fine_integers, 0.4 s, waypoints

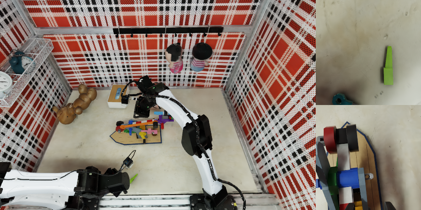R 391 47 180, 8 56 -83, 100 -7 5, 29. L 100 101 84, 45 -22 -87, -62 -77 -13, 32. Camera -133 -64 879, 64 0 -77, -1 -100 -1
39091,4750,17954,-19583,-18571,-6531,2861,9978,10140,8425,28031,-10447,7903,3215

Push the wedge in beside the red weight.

39088,4755,17946,-19580,-18579,-6535,2884,8748,8708,6923,28010,-9478,5634,3114
